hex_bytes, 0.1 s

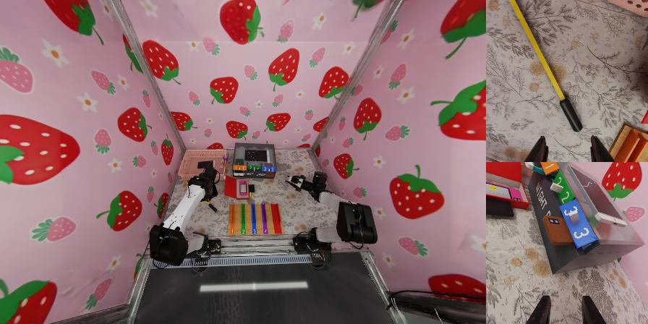R 300 760 478, -72 34 61, 38 -54 75, 31. L -205 750 358, -16 96 24, 92 5 40, 40. Camera 893, 0 77 63, 100 0 0

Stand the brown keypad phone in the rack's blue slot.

7CB7F38727D98B36B3A8785E8017AC73F8518FA924
